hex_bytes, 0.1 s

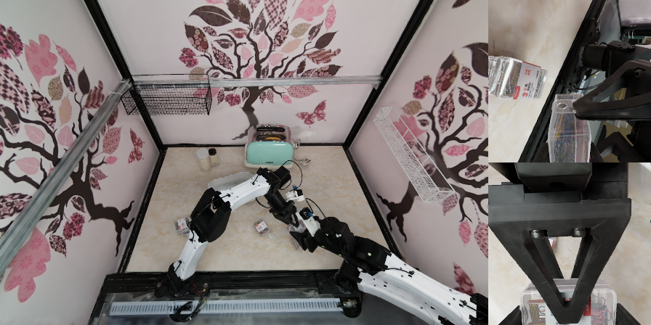R 197 736 294, -54 60 59, 74 -1 68, 68. L 180 739 309, 58 58 -57, 40 -81 -43, 24. Camera 886, -1 76 65, 100 1 0

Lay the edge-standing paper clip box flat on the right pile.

8077F97FF80080080062F800800800800800800DC4
